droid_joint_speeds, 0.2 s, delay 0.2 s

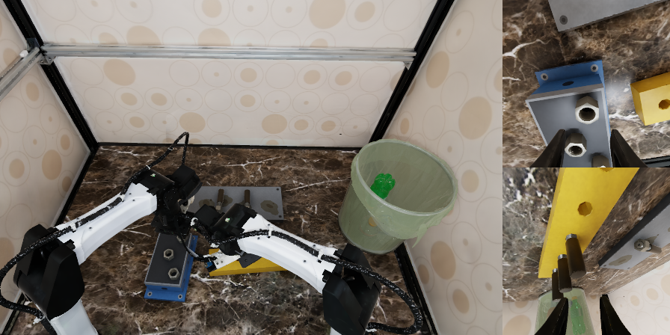R joints 55 102 86 -74 29 -63, 256 -84 144, 40 -27 -88, 83 50 22, 33. L joints -31 103 86 -70 -1 -17, 297 126 121, 7 -2 -100, -25 -97 0, 43. Camera -99 -63 881, 65 -2 -76, 1 -100 3

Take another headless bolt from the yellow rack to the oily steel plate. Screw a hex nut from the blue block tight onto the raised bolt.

[0.10, 0.10, -0.01, 0.04, 0.15, -0.30, 0.66, 0.00, -0.02, 0.00, -0.02, 0.01, 0.00, 0.55]
